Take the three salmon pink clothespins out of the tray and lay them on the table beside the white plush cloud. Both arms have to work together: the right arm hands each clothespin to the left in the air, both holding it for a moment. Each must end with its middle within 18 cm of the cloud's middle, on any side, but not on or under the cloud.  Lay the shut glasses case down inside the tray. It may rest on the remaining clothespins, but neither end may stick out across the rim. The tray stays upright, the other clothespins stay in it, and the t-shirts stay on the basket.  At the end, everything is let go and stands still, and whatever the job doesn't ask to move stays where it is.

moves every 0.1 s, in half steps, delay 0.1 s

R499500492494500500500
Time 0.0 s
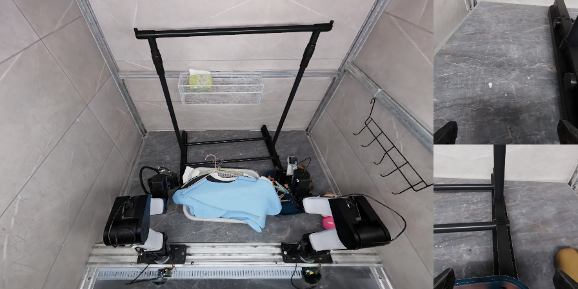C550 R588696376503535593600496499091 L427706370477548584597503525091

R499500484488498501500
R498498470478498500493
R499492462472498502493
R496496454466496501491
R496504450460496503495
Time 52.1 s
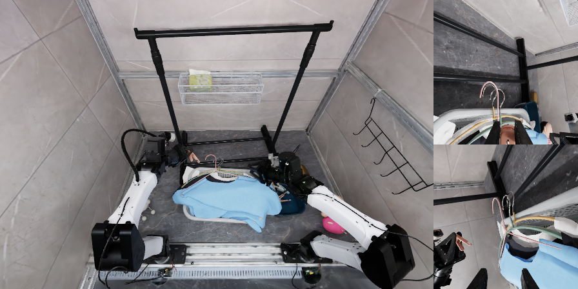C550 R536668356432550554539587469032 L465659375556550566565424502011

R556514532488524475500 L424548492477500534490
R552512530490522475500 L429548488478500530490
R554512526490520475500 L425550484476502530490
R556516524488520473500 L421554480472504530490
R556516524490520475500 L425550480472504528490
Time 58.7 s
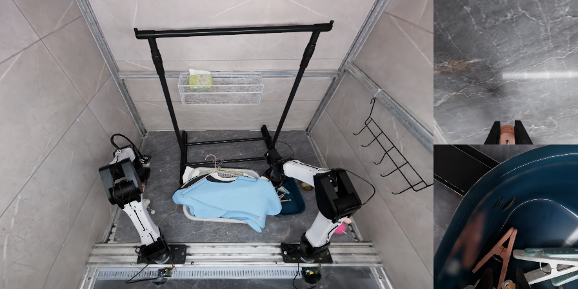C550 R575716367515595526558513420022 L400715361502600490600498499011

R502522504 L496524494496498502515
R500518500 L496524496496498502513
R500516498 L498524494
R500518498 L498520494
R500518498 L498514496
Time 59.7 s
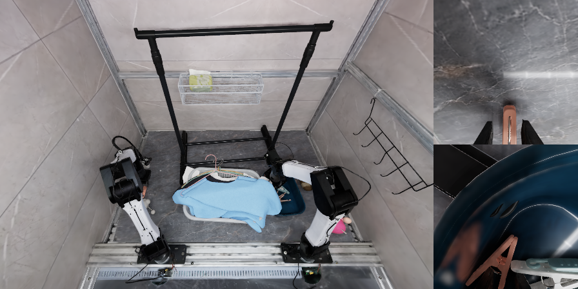C550 R576719367515596525559512420022 L400718360501599489600499500025

R500500500500500500478
R500500500500500500493
hold
hold
hold
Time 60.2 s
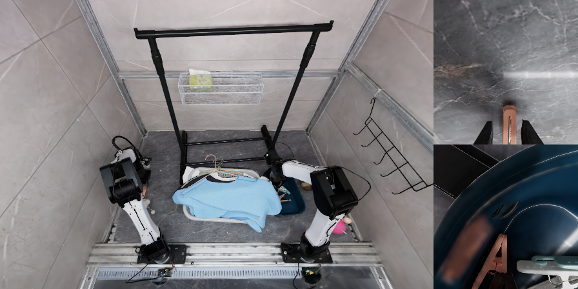C550 R576719368515596526559512420003 L400718360501599489600499500025

L500482502
L500464502
R518496501 L502434504500500498500
R536492505 L503408508502500496500
R534466497 L510392505505500490500
R521436488 L516384495505500484500
R507398466507490509498 L527380488508498479500
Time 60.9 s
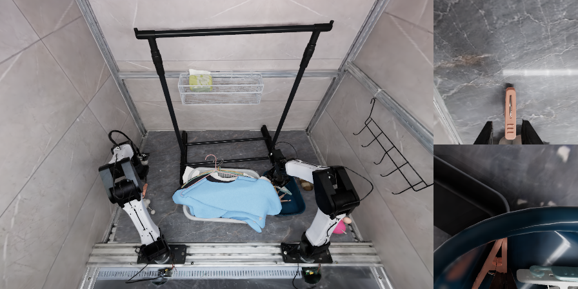C550 R581718368516596524557511419003 L400707362503599488600497501025

R499366456515484519498 L531376484510498475500
R500360446520478530498 L534374481510498473500
R505376432519474534498 L536374479510500471500
R501432442508478525498 L531404482510502477500
R491472461499482514498 L527434482507504483500
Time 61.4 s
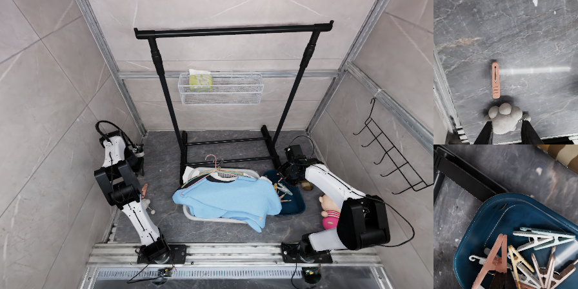C550 R584693359499592538561531427003 L402689361516598492599484504025

R483496481495486508498 L523458484505504488500
R487500487496492504498 L517466491506504494500
R490498493498494502498 L510468497508502497500
R492498495 L508468499510502497500
R494496498 L506470498508502499500
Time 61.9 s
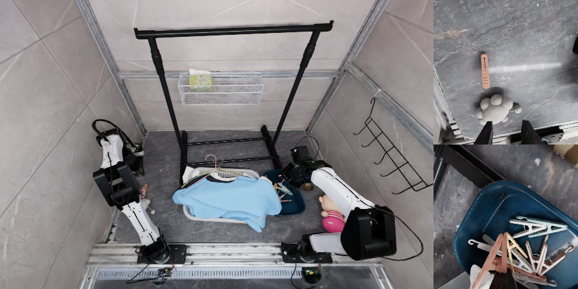C550 R583693357494593536563531429003 L405687359521597491598480503025

R494496498 L502476500508502501500
R496496500 L500488502
R498496500
R500496502 L498504502
R500496502 L498506502
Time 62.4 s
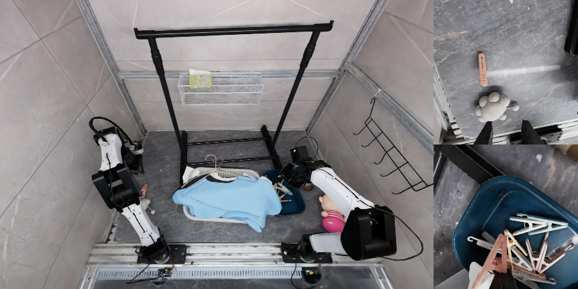C550 R582693357494593535564531430003 L405684360520598494598480501025

R500496502 L498506502
R500496502 L498506502
R502496502 L498506502
R502496502 L498506502
R500496502 L498504502
R502496502 L498504502
R502496502 L498504500
R502496502 L498504500
L500504500
L500504500
L500504500
L500504498
L500504498
R486486505508498505498 L515502507506494498514
R471474508513494509498 L529502514512488499514
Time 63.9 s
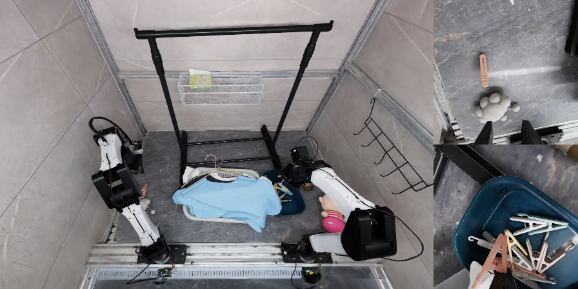C550 R582693357494593536564531430003 L405684360520598495598480501031

R449458512523490518498 L554496526526478498508
R433450515528484522498 L571478540540470497500
R423446516530482526498 L584462551551468494500
R419450514530482528498 L586456559557466490500
R419456510528482530498 L586460559556466482500
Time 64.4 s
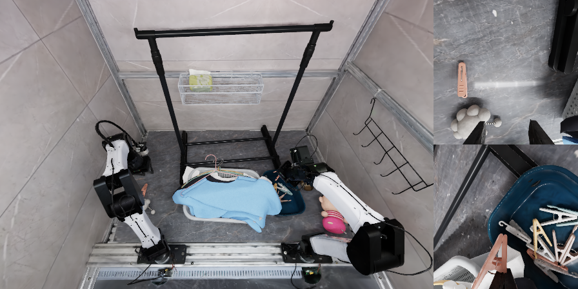C550 R571682358480585550566549443003 L418685362522597513597476511038

R419458510526480530498 L588462557552468476500
R441470509518486523498 L562466551542476479500
R441470509520484524498 L564460549540478475500
R437468505522484526498 L571458544540480471500
R444474504518484521498 L564462533534484477500
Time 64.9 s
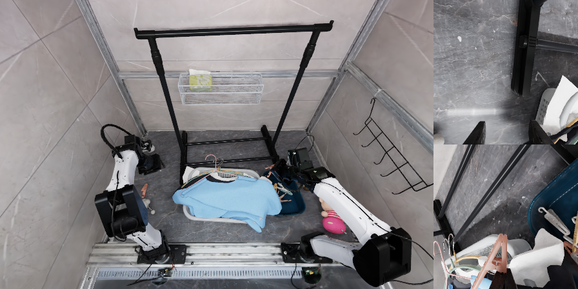C550 R560676358464574557564564457003 L431683366530588536590461519038

R440466503520482524498 L574452530536488471500
R436464503522482526498 L578444532539488467500
R444472502518484523498 L568454527534492471500
R440470497520482524498 L575448522533494466500
R438464499522480526498 L579442522535496463500
